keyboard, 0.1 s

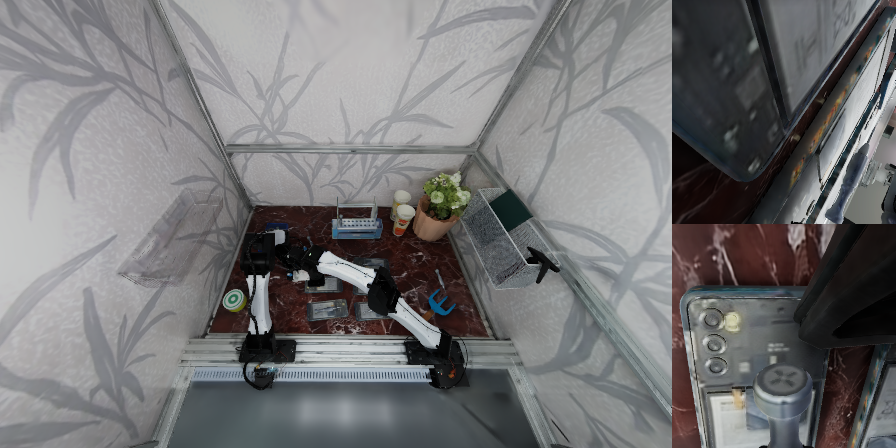R -81 837 377, 1 98 18, -8 -18 98, 13. L -134 875 398, 69 55 -48, 54 -82 -17, 4. Camera 895, 0 77 63, 100 0 0

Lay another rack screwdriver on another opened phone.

R> r1 w1 x6
